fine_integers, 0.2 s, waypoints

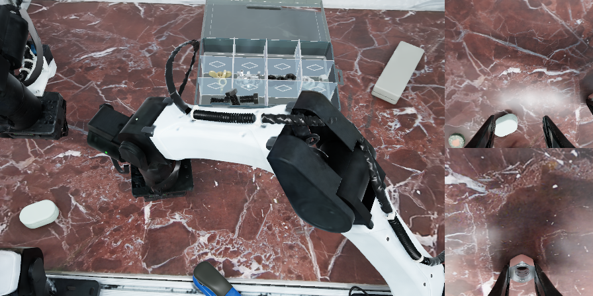R 206 114 14, 13 2 -99, 18 -98 0, 23. L 247 305 143, 28 0 -96, 0 -100 0, 49. Camera -124 -5 708, 53 3 -85, 5 -100 0
20622,11424,1374,-31104,-2841,-2130,2283,24745,30485,14264,31072,18,4406,4947

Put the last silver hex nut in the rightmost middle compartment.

20699,11140,2782,-31112,-2843,-2121,1170,24726,30489,14236,31075,22,4380,4994
